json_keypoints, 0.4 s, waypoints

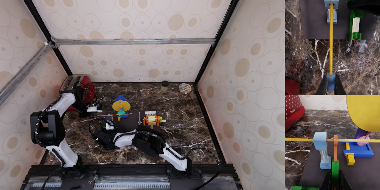R 294 151 60, 92 7 -39, 7 -100 0, 10. L 327 291 108, 2 -25 -97, -100 -7 0, 12. Camera -127 -56 885, 64 -1 -77, -1 -100 0
{"right": {"points": [184.2, 143.1, 107.2, 293.2, 165.9, 60.1, 295.3, 136.1, 60.1]}, "left": {"points": [325.2, 321.0, 224.3, 311.1, 289.4, 108.3, 343.4, 291.8, 108.2]}}

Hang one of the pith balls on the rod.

{"right": {"points": [177.6, 143.0, 110.5, 286.3, 171.2, 63.5, 289.2, 130.8, 63.5]}, "left": {"points": [325.3, 320.8, 224.1, 317.0, 289.4, 108.1, 337.0, 290.9, 108.0]}}
